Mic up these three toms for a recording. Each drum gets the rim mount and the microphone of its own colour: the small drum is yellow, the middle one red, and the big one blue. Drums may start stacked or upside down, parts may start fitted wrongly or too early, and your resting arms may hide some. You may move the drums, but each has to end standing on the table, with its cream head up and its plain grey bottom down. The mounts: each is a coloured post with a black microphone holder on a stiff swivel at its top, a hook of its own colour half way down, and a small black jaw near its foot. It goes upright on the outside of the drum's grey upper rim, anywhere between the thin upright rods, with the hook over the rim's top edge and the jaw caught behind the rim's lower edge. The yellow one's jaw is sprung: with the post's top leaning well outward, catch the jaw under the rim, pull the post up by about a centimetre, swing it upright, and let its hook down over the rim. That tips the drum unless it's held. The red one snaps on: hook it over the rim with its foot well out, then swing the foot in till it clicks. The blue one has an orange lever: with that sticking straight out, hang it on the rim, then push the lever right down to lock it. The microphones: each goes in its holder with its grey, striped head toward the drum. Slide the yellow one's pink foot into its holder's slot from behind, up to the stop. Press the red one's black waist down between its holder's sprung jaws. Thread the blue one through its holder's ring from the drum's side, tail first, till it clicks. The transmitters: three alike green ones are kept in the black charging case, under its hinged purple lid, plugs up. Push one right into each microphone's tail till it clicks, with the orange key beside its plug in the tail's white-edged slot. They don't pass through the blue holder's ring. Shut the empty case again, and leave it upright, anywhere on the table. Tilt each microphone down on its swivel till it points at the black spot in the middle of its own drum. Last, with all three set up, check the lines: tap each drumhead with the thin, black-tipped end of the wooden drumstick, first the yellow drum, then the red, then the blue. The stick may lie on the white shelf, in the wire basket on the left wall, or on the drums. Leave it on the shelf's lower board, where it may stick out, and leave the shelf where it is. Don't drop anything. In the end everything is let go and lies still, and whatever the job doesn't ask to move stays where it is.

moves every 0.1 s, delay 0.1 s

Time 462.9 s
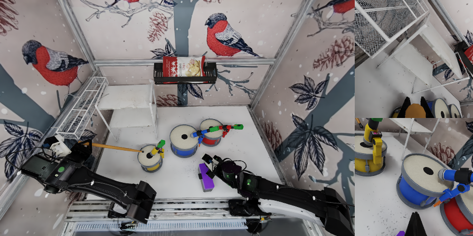C549 R533679335438535570563468571000 L406635332495534594567432528013

L499527501
L498528501
L497525501501501503490
L495523501501500503490
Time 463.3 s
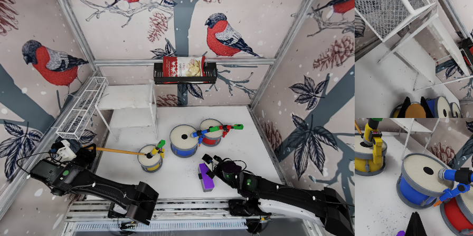C549 R533679335438535570563468571000 L407646332497535594565429528013

L495512501501500504490
L495507500500500505490
L494502499499499507490
L494502499499499507490
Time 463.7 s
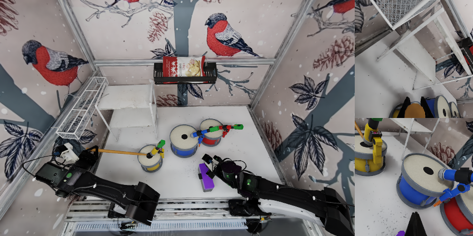C549 R533679335438535570563468571000 L407649332499533595563427526013

L494490499499499507490
L494478499499499507490
L495457502499498507490
L497438505499498507490
L503442516
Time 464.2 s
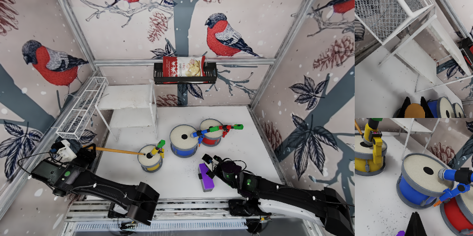C549 R533679335438535570563468571000 L406638333495532594571435526013

L507454525499499496490
L514471530499498493490
L513475531499496493490
L506479522500493496490
